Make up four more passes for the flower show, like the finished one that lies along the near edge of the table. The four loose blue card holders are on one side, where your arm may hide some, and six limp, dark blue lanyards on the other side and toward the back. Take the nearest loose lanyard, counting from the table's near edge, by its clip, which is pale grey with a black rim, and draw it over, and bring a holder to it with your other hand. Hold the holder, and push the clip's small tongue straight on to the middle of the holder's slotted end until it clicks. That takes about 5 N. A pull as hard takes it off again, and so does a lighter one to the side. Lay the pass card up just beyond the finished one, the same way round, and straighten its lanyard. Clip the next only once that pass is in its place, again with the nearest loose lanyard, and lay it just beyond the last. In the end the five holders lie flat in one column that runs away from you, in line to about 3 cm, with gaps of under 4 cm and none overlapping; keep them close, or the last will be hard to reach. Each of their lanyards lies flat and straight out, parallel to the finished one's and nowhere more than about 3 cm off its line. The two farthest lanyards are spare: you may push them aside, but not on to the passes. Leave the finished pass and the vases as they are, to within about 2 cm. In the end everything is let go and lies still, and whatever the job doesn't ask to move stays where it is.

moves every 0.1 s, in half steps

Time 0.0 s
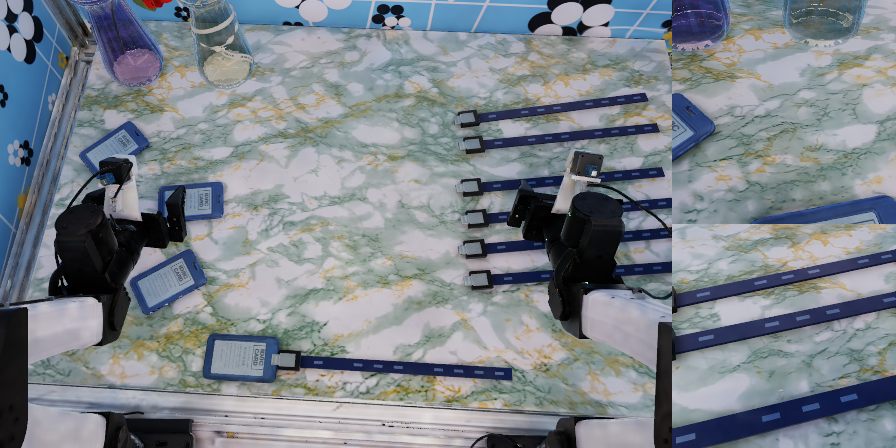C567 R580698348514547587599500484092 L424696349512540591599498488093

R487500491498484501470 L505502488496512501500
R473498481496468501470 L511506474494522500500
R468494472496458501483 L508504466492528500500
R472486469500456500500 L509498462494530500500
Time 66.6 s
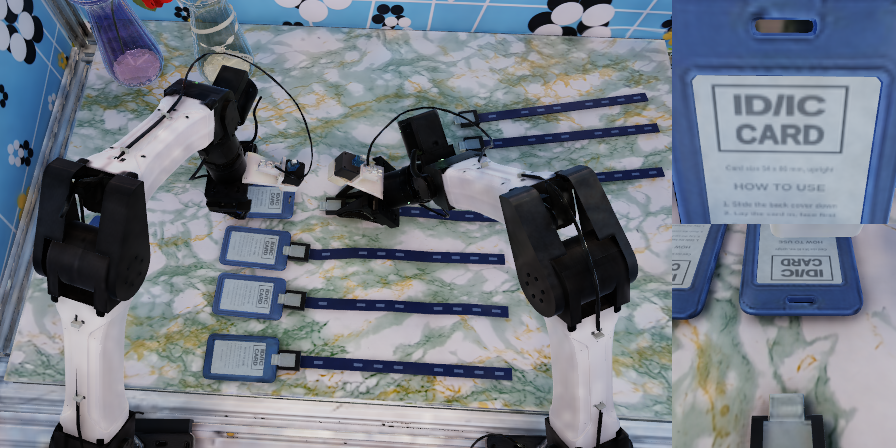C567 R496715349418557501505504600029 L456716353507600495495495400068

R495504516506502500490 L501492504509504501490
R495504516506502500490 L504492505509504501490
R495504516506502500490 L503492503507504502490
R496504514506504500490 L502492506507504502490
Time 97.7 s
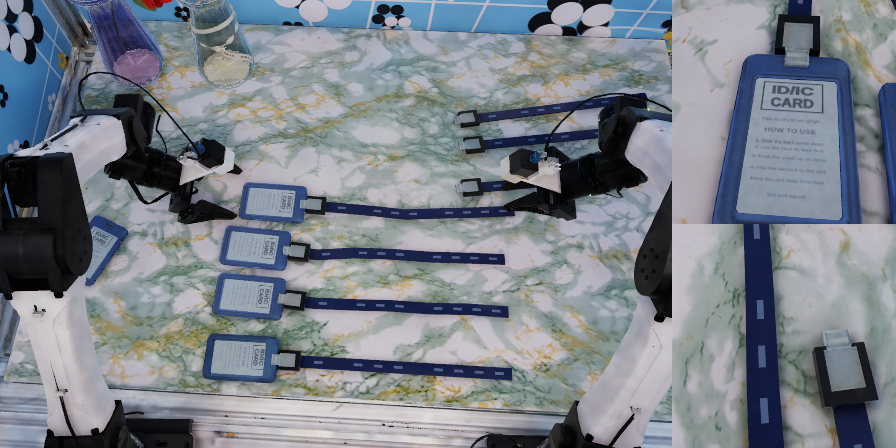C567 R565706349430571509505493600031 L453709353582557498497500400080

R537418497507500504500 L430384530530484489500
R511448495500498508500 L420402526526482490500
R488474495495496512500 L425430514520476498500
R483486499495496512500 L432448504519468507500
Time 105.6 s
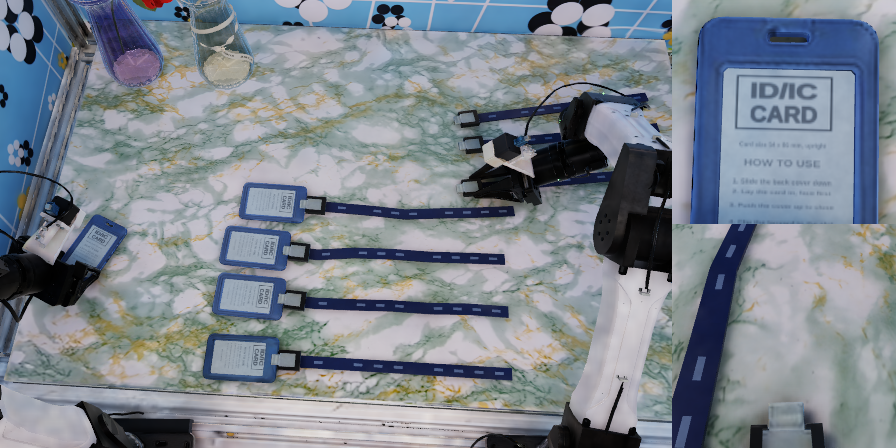C567 R553715358415552495494501600029 L391716324521589541590499456068

R501500498500500500486 L501500498498500501486
R501500498500500500486 L502500499498500501486
R501500498
hold
R495488504498502501490 L509472495501502496490
R490476507 L516442491503504489490
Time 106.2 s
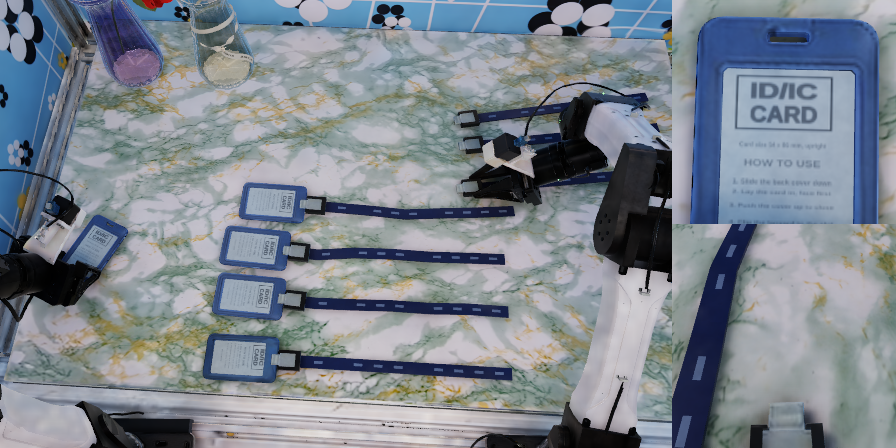C567 R553715358415552495494501600029 L392715323522589540590497456068

R488474508496504499490 L519436492505506488490
R474464518498506499490 L524416511514514490490
R460456527500506500490 L528408529520520492490
R452450535504506499490 L532408536522524491490
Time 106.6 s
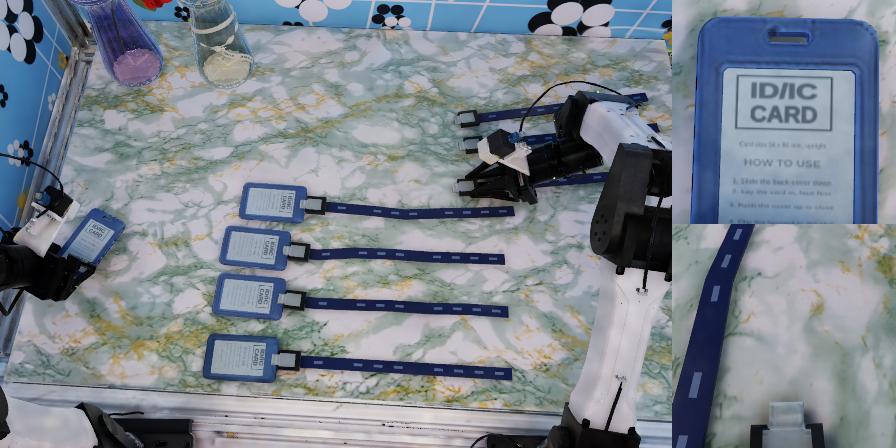C567 R550715358415552493496506600029 L394706324526588539588495452068

R439446548508508500490 L542426554521534494490
R434442558513514500490 L556446567517544495490
R427444564515516502490 L564468574513552494490
R421446562516518504490 L568486571508554493490
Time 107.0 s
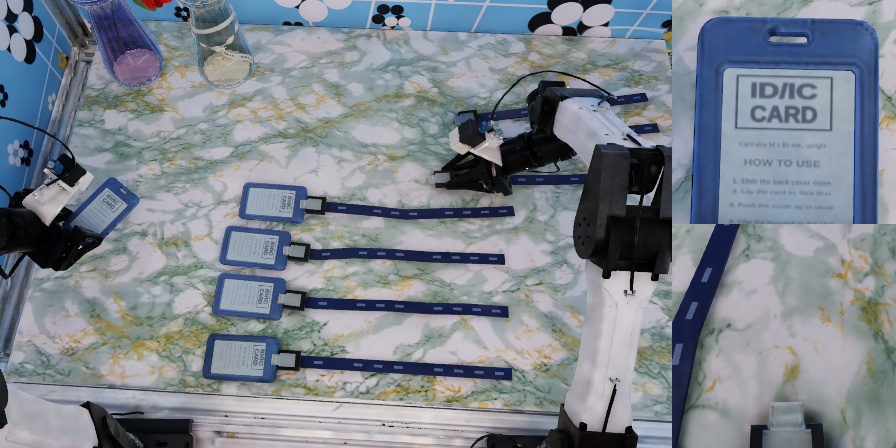C567 R540714362416555496499506600029 L400699335534586538576498435068

R419450556514518504490 L566494566506554492490
R418452552512518507490 L568492565506554492490
R417450550512516507490 L568490565505554490490
R417448550514512506490 L569488563505554490490
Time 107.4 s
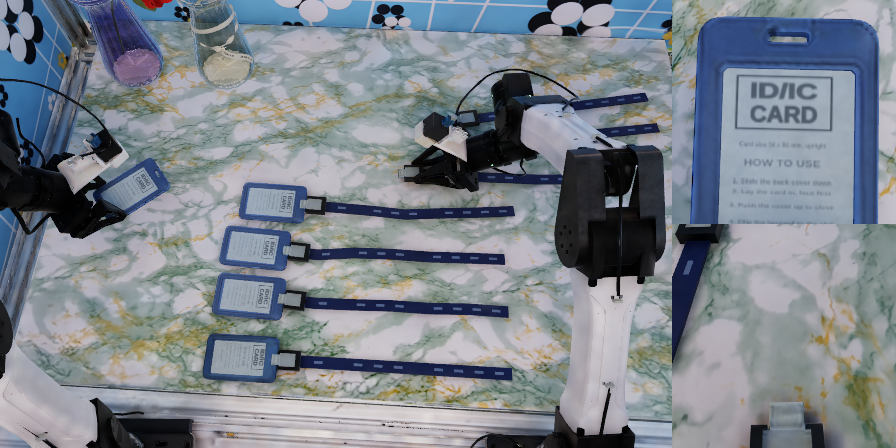C567 R527715365417555499504508600029 L408701347542587527556498418068

R416448548514510506490 L570488558505554490490
R415446545514508506490 L571490554503554489490
R417446542514506506490 L573492553501552489490
R416448540514504506490 L573492553498550488490
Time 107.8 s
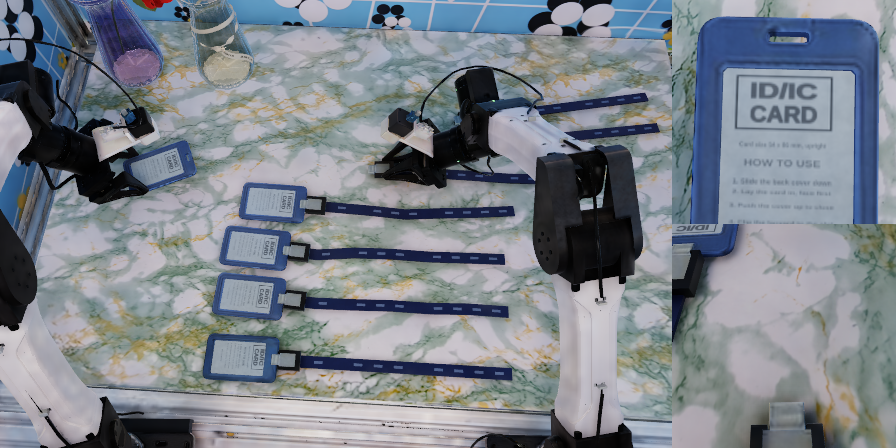C567 R514715366418557500506508599029 L417701359548587516533499406068

R439448540515504508490 L557492529498536488490
R444450542517504507490 L561492521498530488490
R448460541515504508490 L570494516497526489490
R443466540515504508490 L579494532498528488490
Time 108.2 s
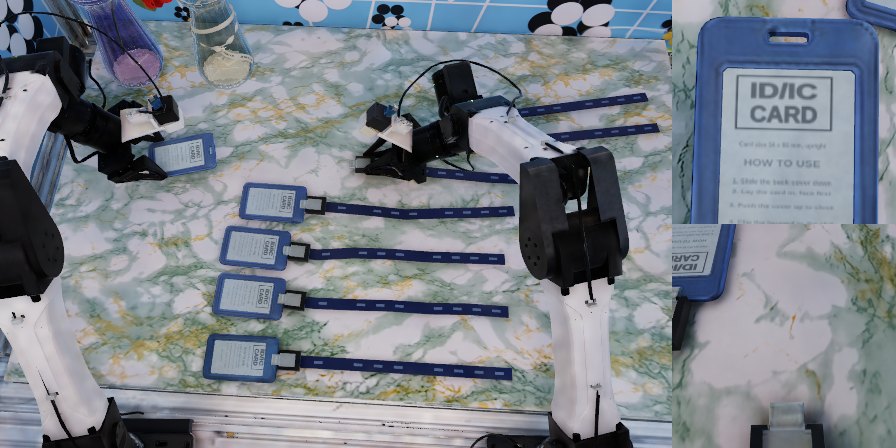C567 R507712368418557502507507600029 L426702366549587507518498402068

R438474536515502508490 L593498530501524489490
R435488528511500509490 L599500516499522490490
R439498527509500508490 L598500508497516490490
R456494528511502507490 L567496509499510490490
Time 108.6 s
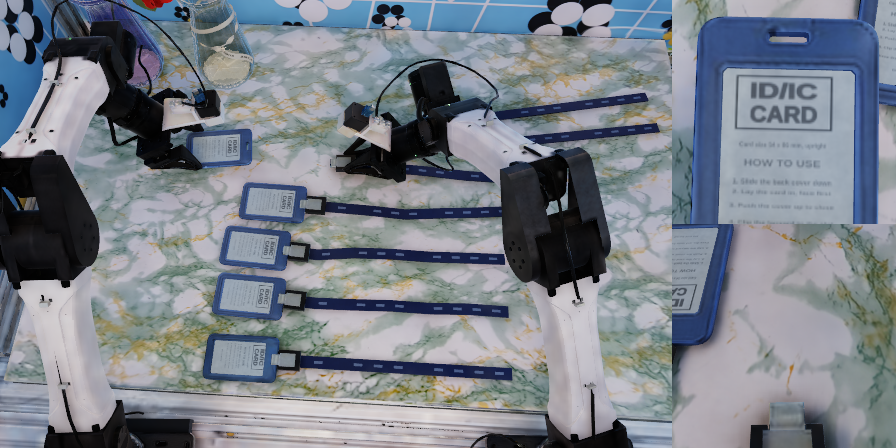C567 R499714369418557502506506600029 L440703370550587502505499400068

R458488527511502507490 L564502512498508492490
R458484527511502509490 L569510514496510493490
R456484526511500509490 L575514519496510495490
R461484524511500509490 L559512509496508495490
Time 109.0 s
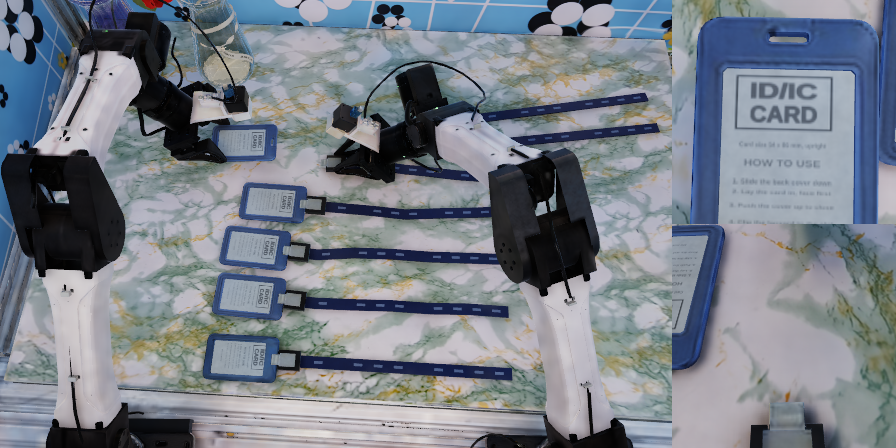C567 R495715369418557502507506600029 L450705374550587500499501400068

R463484522511500507490 L547518502496508499490
R465486521511500507490 L527522506496506501490
R465486521511498507490 L517526516499504502490
R468486520509498508490 L509524510
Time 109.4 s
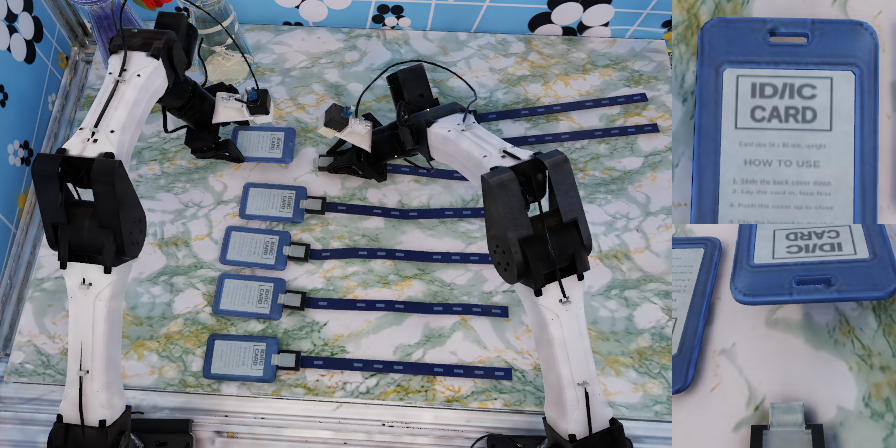C567 R491715370418557503506505600029 L456708375548588498494500400068

R474488518509500508490 L504524501497500503490
R482490516508500506490 L506520498497500503490
R484492515508500506490 L508516498499500502490
R486494515508500506490 L507520496
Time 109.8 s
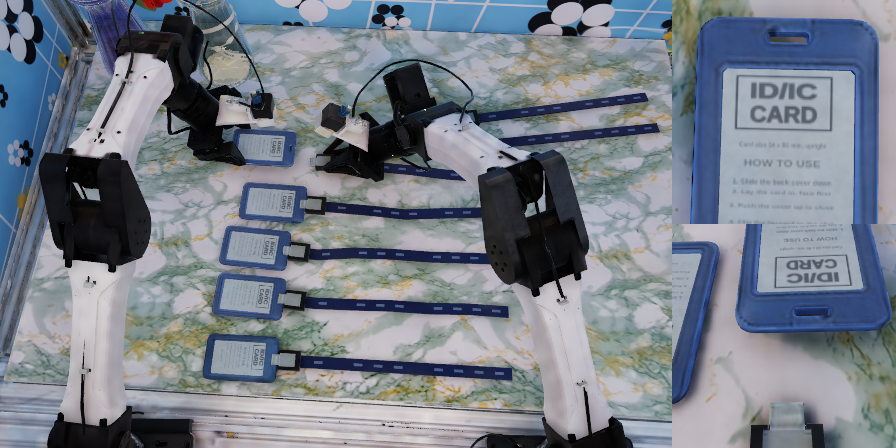C567 R491715370418557503506504600029 L456711375545589497494500400068

R486496515508500506490 L505524494
R486496515506500506490 L503520495
R486500515506500506490 L503512497
R486504515506500506490 L504506501
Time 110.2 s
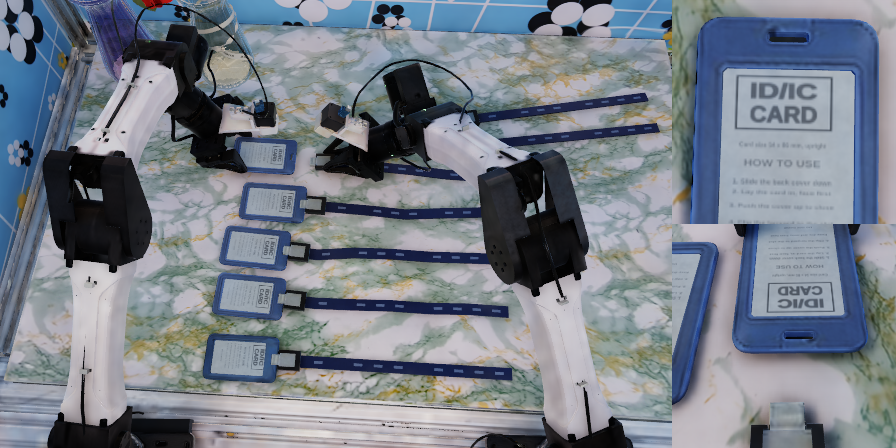C567 R490715370418557503506504600029 L456715374544589495494498400068

R485504513506500506490 L504500499
R485502513506500506490 L502492501
R487504512506500505490 L502492501
R488504510506500505490 L502492501
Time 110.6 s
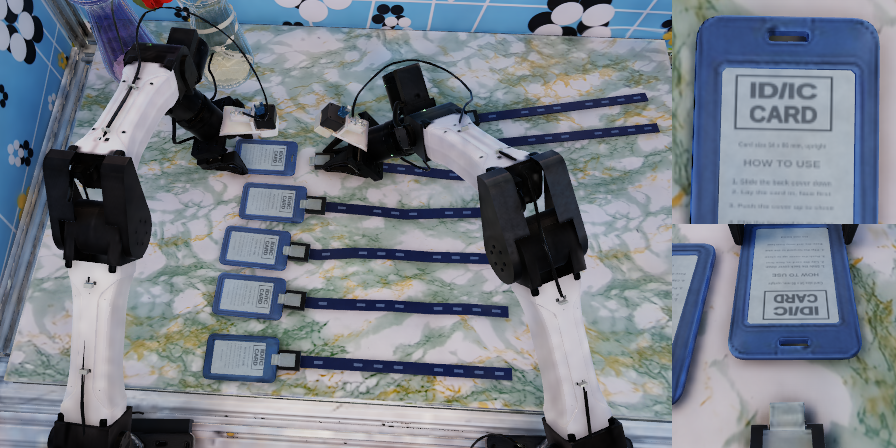C567 R490715371417556503506503600029 L456716374545589495494498400068

R488502510504500505490 L502492501
R488504510504500505490 L504492501
R490502509 L502492501
R492502507 L502492501
